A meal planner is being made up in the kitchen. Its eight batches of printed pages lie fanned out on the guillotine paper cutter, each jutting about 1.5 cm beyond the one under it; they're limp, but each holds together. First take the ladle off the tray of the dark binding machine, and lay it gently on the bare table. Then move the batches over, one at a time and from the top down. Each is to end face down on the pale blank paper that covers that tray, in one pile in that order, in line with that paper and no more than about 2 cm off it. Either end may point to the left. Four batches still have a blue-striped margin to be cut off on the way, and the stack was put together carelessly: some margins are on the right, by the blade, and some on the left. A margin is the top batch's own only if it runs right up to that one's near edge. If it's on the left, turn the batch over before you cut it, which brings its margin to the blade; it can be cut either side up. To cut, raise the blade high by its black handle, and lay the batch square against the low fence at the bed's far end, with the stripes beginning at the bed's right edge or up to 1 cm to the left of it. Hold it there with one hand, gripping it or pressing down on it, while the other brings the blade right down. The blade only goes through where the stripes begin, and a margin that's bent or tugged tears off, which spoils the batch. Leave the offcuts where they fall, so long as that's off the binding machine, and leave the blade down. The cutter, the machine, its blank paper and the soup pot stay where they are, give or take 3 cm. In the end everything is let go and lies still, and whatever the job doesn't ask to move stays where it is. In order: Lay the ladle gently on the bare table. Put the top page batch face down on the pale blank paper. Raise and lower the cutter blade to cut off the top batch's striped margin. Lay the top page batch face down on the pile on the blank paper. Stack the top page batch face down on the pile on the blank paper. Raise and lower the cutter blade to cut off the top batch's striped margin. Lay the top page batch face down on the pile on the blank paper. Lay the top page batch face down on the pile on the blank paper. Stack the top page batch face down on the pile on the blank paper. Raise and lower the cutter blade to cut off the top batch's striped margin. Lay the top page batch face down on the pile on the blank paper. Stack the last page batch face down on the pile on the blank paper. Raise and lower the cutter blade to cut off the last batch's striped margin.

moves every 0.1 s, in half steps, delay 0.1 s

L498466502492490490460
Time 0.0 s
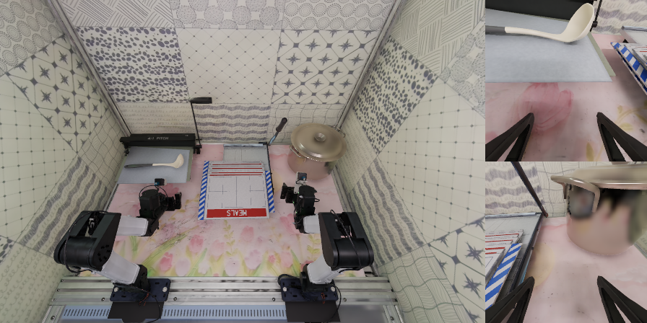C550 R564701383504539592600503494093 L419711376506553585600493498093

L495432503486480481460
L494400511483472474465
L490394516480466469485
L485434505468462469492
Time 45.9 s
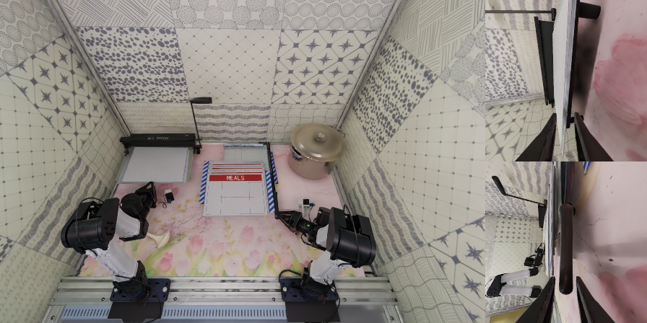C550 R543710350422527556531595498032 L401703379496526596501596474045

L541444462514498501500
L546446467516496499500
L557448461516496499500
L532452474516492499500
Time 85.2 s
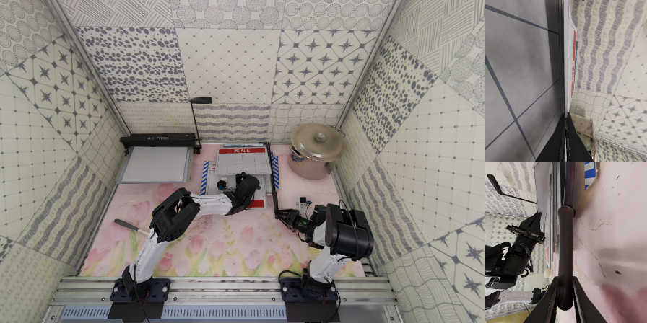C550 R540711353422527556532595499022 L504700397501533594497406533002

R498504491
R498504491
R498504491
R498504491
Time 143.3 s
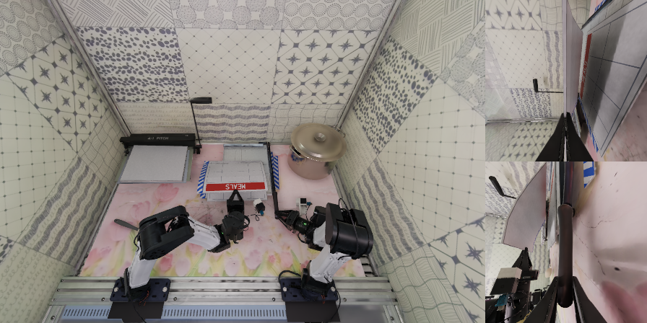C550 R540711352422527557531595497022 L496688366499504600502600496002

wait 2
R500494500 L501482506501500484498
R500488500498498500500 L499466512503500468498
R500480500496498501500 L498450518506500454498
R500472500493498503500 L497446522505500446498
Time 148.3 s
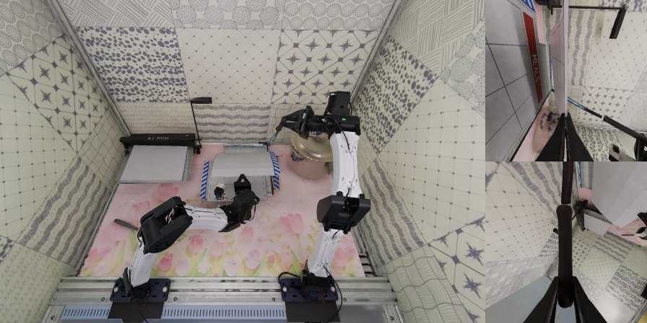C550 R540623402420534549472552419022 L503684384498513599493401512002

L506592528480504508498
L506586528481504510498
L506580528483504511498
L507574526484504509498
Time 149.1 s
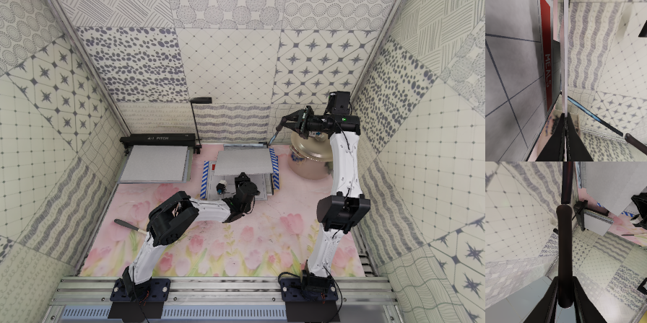C550 R540623402420534549472552419022 L504693393500521598492403521002

L501570515481502512498
L499572514479502512498
L499572514479502512498
L499570514479502512498
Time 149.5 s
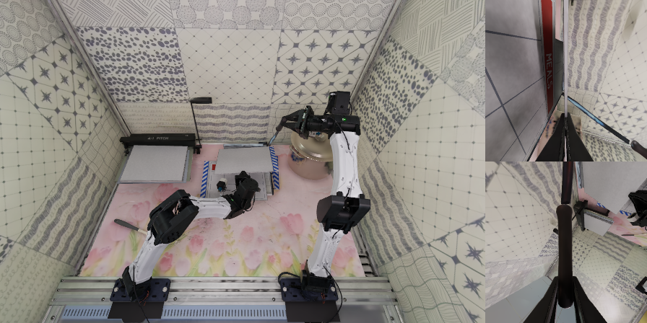C550 R540623402420534549472552419022 L504694396500525597491403525002

L498568508483502513498
L498568502485502513498
L498566498487502512498
L498564498487502512498
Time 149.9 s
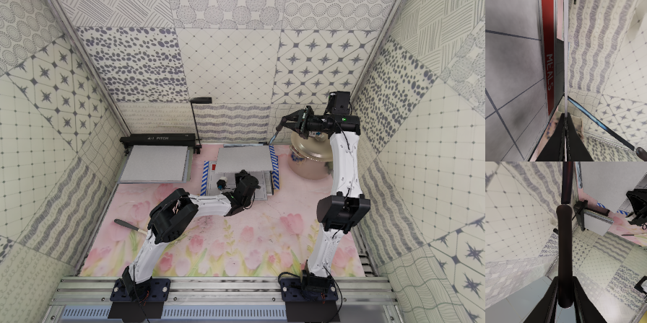C550 R540623402420534549472552419022 L504694397500527596492404527002

L498562498487502512498
L498554498490502510498
L498532500492500507498
L498510502
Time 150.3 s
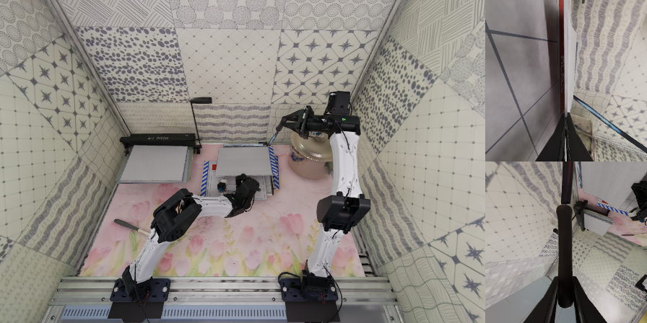C550 R540623402420534549472552419022 L504702396500532595497405532002

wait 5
L496500499
L496500499
L494500499
L492500498
R499514477509496496500 L492500498
R499530455516492493500 L492500498
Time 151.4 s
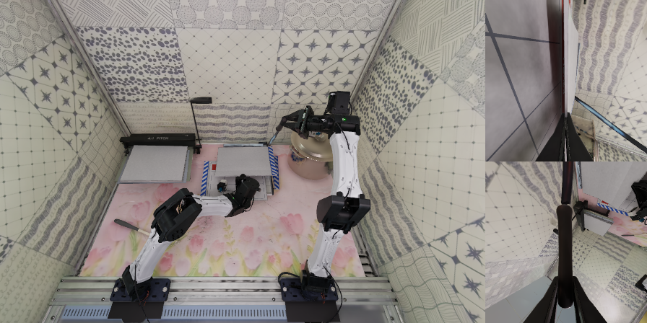C550 R540623401420534550472553420022 L503702397499532595497405532002

R497548434520486490500 L493500496
R496554430525482489500 L495500497
R496548440522480492500 L496498497
R497554438524478493500 L498492498
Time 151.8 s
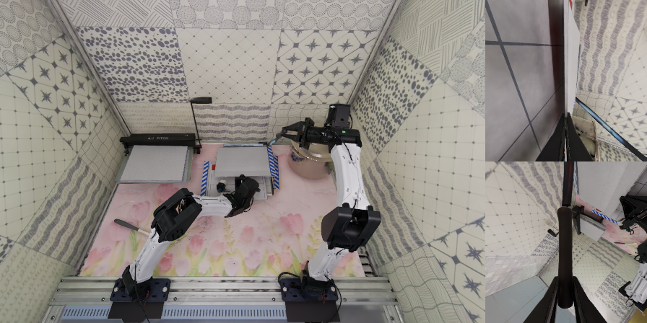C550 R540631391422536551480563425022 L503703396499533594497406533002

R495558438524478495500 L500490500
R496564432524476493500 L500490500
R496568434524478493500 L500492500
R496570434526478493500 L500492500
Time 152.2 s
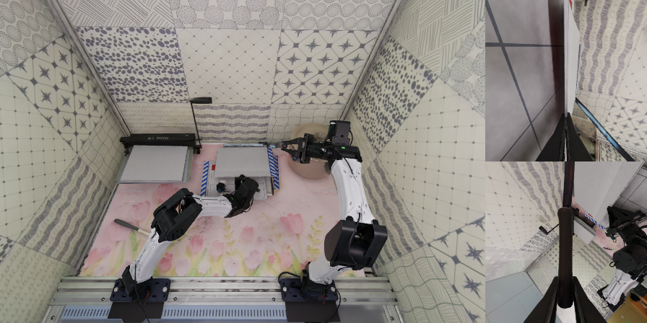C550 R540640382421535550490573432022 L503703396499533595498405533002

R495574436526478493500 L500492500
R495576438524478491500 L500492500
R494576441524480491500 L502492500
R494580441524480493500 L502490500501500494498
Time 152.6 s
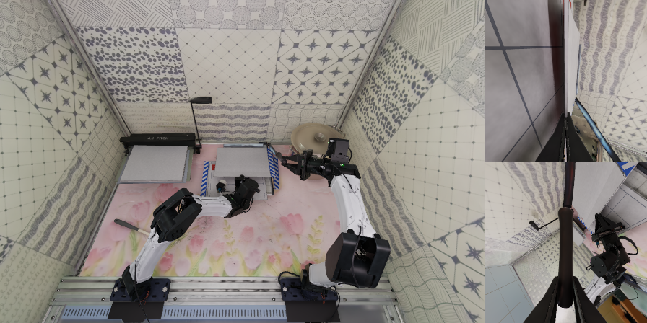C550 R540651373420535549500582442022 L502703396499533594499406533002

R493584443524482493500 L502490502
R493586445524482493500 L502492502
R492584449524482493500 L500494502
R493586454524484493500 L500496500
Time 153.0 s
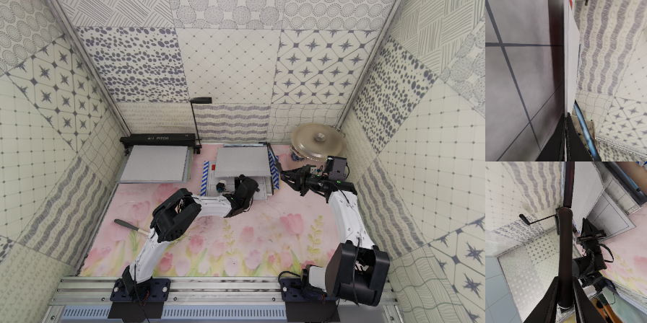C550 R541663365420535550510588453022 L502703396500533594496406533002

R493586456524484493500
R493586458524486491500
R494588462526486491500
R493590464526488491500
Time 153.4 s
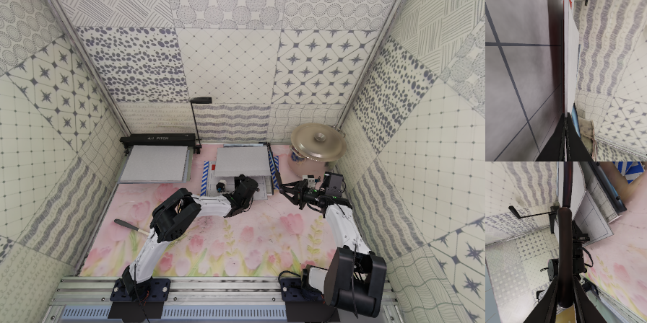C550 R541676359421535550518592464022 L502702396500533595496406532002

R493588466526488491500
R494588472528488492500
R493588474528490492500
R493580476526490493500
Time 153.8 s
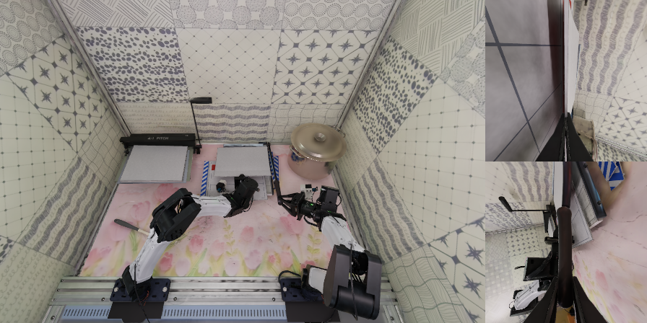C550 R541690355422534553525594477022 L502702396500533595496406532002

R494574482524490495500
R493566484523492497500
R493560486521492496500
R494536491516494499500
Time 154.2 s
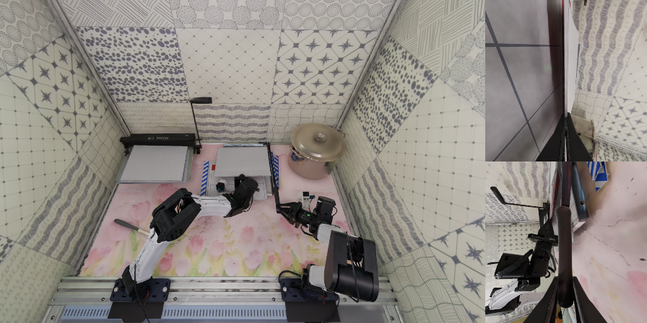C550 R541702353423532555529595486022 L502702396500533595497405532002

R493528492512494501500
R493526492512494501500
R493528492512494501500
R493524492512494501500
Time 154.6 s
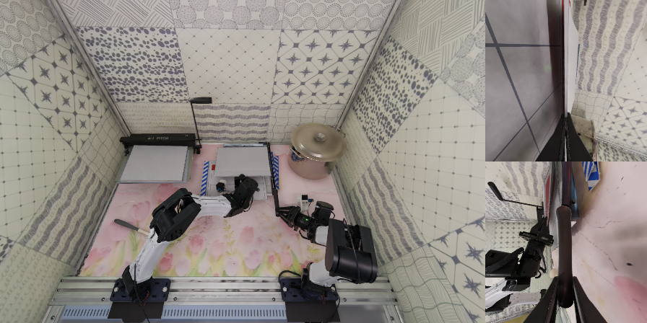C550 R541707353423531556531595491022 L502702396500532595497405532002

R495518493510494502500
R495514493510494502500
R493514492510494502500
R493514492510494502500
